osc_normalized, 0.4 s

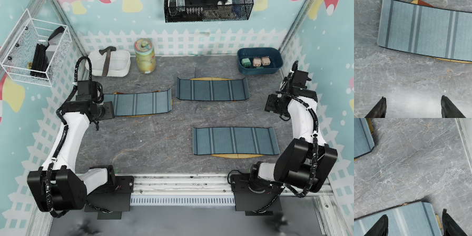R 283 -403 149, 38 -15 -91, -34 -94 1, 59. L 269 325 157, 46 7 -88, 16 -99 1, 59. Camera -169 4 902, 48 1 -88, -1 -100 -2

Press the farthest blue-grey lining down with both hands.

[0.001, 0.001, -0.002, 0.007, 0.006, 0.000, -0.25, -0.070, 0.124, 0.011, 0.001, 0.007, 0.058, -0.24]
